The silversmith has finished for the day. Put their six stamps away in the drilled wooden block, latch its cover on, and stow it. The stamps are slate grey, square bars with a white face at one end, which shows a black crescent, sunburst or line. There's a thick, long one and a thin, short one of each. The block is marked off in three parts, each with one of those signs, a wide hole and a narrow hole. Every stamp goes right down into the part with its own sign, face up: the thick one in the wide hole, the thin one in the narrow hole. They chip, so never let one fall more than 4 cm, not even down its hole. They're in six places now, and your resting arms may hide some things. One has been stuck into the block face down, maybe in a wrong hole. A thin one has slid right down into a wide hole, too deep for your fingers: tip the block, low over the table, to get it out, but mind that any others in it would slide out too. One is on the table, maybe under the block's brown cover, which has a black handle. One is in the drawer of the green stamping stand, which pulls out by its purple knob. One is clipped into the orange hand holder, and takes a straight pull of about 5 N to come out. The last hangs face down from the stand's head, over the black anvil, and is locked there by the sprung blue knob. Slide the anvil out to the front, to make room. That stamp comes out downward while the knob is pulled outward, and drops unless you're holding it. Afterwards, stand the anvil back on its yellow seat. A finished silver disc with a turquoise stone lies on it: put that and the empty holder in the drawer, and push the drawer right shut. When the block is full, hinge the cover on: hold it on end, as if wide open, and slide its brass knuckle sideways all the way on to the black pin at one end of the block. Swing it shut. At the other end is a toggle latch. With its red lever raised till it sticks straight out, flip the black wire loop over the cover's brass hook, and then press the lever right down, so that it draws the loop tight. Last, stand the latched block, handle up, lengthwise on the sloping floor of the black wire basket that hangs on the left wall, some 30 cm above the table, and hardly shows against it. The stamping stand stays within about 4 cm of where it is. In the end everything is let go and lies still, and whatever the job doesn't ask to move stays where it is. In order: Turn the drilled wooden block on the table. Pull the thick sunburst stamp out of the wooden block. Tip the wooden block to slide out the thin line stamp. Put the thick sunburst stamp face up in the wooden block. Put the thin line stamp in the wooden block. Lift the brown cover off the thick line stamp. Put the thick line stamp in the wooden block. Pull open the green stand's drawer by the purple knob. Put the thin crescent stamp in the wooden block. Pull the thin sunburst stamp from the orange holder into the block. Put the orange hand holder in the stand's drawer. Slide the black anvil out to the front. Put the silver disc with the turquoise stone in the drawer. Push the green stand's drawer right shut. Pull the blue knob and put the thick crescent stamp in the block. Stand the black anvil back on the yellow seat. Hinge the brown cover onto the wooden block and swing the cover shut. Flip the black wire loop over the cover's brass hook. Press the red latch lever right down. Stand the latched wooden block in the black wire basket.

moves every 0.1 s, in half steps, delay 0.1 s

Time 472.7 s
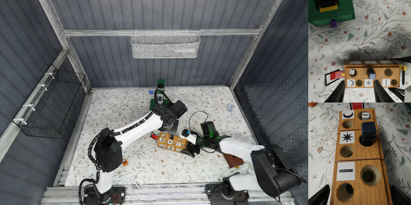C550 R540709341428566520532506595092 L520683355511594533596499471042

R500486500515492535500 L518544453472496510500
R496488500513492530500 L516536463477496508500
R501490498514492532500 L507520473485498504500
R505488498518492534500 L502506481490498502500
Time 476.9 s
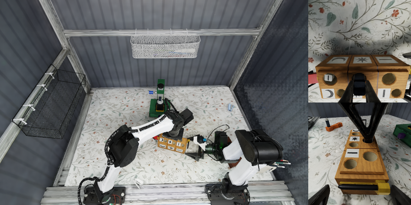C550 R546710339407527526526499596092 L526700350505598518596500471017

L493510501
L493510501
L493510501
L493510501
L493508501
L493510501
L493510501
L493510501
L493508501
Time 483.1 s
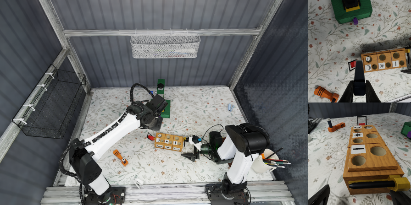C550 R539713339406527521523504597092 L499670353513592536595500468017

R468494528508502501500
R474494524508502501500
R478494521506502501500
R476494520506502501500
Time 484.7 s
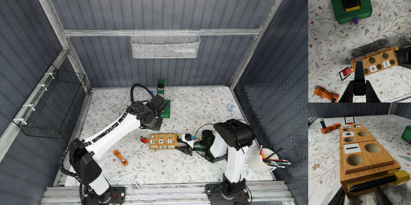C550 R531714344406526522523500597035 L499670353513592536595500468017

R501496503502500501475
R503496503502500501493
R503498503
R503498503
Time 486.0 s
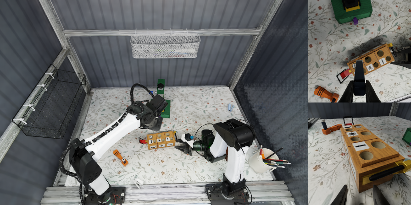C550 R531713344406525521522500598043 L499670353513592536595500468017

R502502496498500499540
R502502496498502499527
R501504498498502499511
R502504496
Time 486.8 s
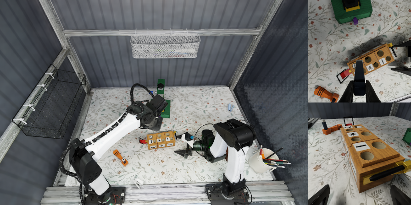C550 R531713344406525521522500598092 L499670353513592536595500468017

hold
hold
hold
hold
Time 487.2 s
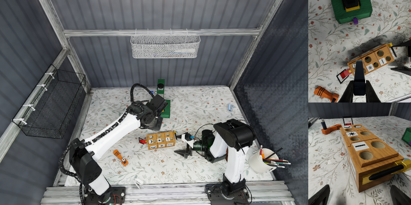C550 R531713344406525522523499597092 L499670353513592536595500468017

hold
R524496495
R540492493
R546488489
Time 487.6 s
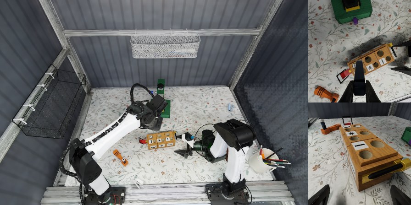C550 R532713344406526523524500597092 L499670353513592536595500468017

R539486486
R529492478498492499500
R525496474496490500500
R519498476496490500500
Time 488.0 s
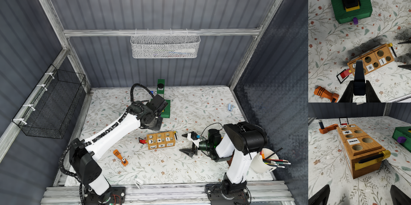C550 R539711345407526526527498596092 L499670353513592536595500468017

R517498477497492501500
R516498479497492501500
R515496480497492503500
R514494482497492503500
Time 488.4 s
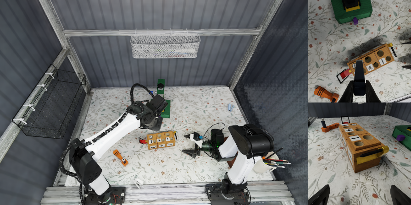C550 R542710344407526526526499596092 L499670353513592536595500468017

R510496482497492503500
R504496486498492504500
R498496488498492504500
R498494490498494504500
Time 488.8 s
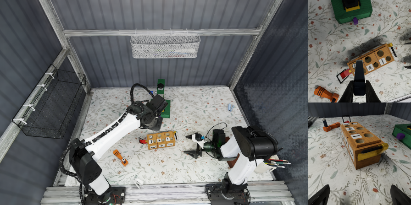C550 R544711343407527525526499597092 L499670353513592536595500468017

R497494492499494502500
R499494493501494503500
R498494495
R499494497
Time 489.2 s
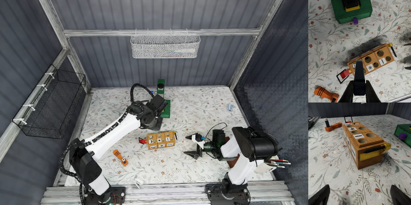C550 R544710341406527523524500597092 L499670353513592536595500468017

R499496502
R500496504
R500498504
hold
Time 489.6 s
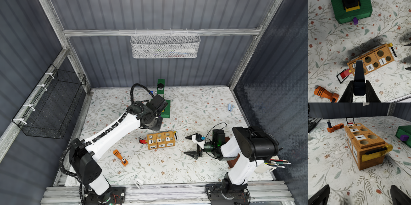C550 R544710341406526522523500597092 L499670353513592536595500468017

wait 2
R506504520499486497500
R514508539499470497500
R492508549497456497500
R467518521488450497500
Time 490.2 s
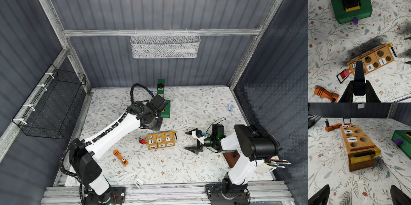C550 R545708351405526518517492598092 L499670353513592536595500468017

R461530474477458499500
R454524454476468500500
R458516456478478501500
R458510471481482503500
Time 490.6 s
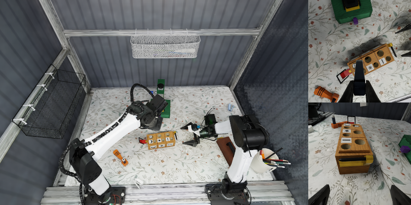C550 R540709354404528500498493600092 L499670353513592536595500468017

R460506487486486503500
R467506490488488503500
R474508491488492502500
R475508491487492501500
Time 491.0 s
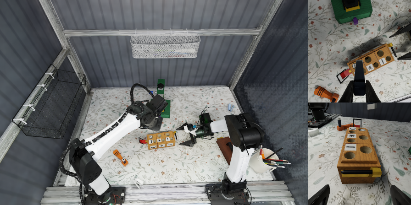C550 R535709354404527493490493599092 L499670353513592536595500468017

R477508492487494501500
R476508494488492502500
R477510492487494501500
R484510491488494502500
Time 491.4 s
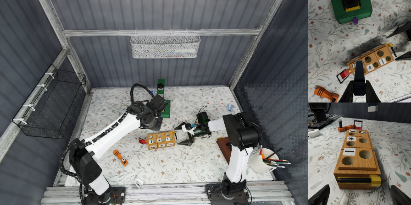C550 R532708354404527490488494599092 L499670353513592536595500468017

R490512489487496501500
R493512491489498500500
R494512489489498500500
R494512489489498500500
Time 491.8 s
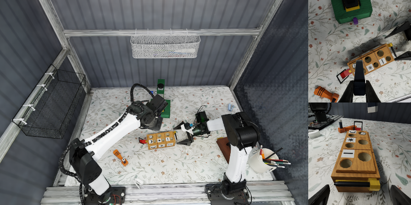C550 R531708354404526489487494599092 L499670353513592536595500468017

R495512487489498500500
R496512489489498500500
R497508492493498501500
R498504495
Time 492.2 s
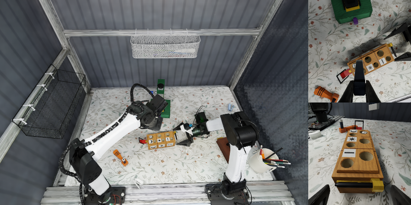C550 R530709353404526487486497599092 L499670353513592536595500468017

hold
hold
hold
hold
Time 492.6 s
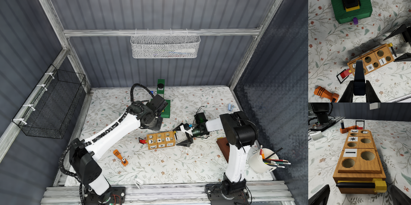C550 R530710353404525486486499599092 L499670353513592536595500468017

R480506496
R464510493
R454514491
R460514498
R472512510503506497500
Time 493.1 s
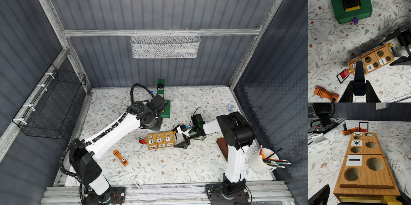C550 R526710350404524483483501599092 L499670353513592536595500468017

R479512513504508495500
R482512512504508495500
R483516508504506495500
R484516506506506496500
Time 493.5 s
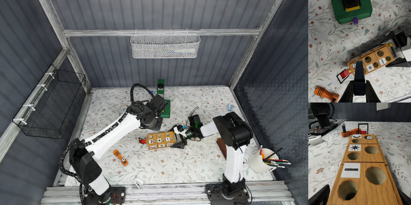C550 R521711350404523483483502598092 L499670353513592536595500468017

R486516507506506496500
R486514507506508496500
R488514508506508496500
R494512508506508496500
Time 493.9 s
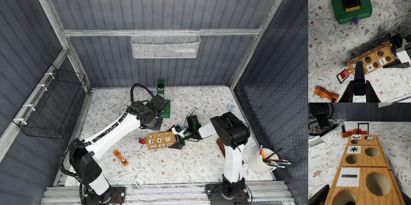C550 R518712349404523483483503598092 L499670353513592536595500468017

R498510510506506496500
R502508510506506496500
R502510510506506496500
R502510510506506496460
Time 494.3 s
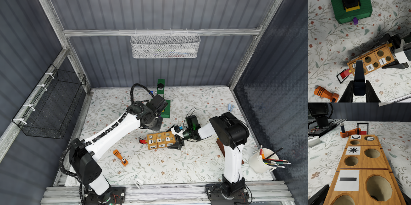C550 R517712349404523483483503599092 L499670353513592536595500468017

R502510510506506496460
R501508507506506496460
R502508505504504495460
R502508505504504495460
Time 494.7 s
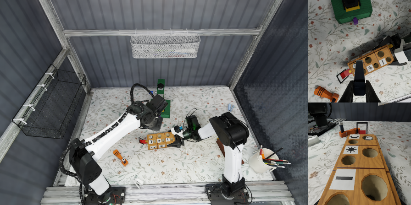C550 R517712350404524484484502599070 L499670353513592536595500468017

R502508505503504497460
R501506503
R501506503
R501506503
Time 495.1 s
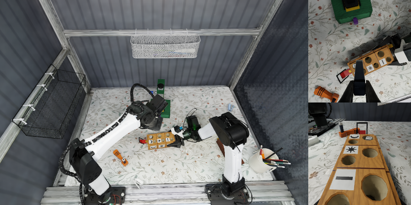C550 R517712350404523484484501599070 L499670353513592536595500468017

R501506503
R501506503
R501506503
R501504503
R501504503
R501504503
R501506503
R501506503
R501504503
R501506503
R501478503492504494490
R501452503481506489490
